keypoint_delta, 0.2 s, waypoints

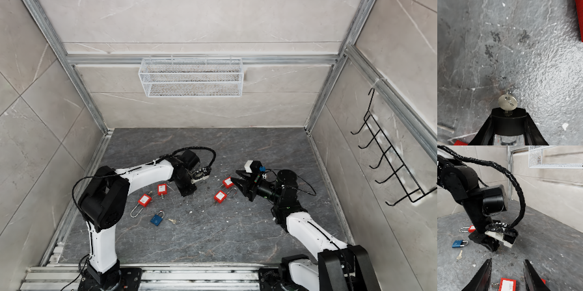R 65 661 414, -84 12 52, 53 4 85, 32. L -129 838 457, 12 98 15, 50 7 -86, 32. Camera 880, 0 76 65, 100 0 0

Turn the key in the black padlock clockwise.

R500500500498500496502500504 L492519489465500503497506448
